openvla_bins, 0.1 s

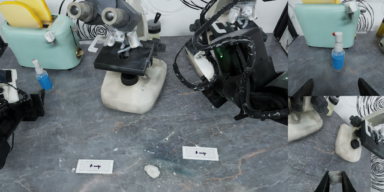R 166 -51 542, -4 -27 96, 74 -66 -15, 23. L -333 -10 653, 4 -58 82, 100 1 -4, 72. Camera 553, -2 -66 -75

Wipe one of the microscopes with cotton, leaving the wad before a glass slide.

126 136 127 117 127 119 41 128 128 128 128 128 128 194
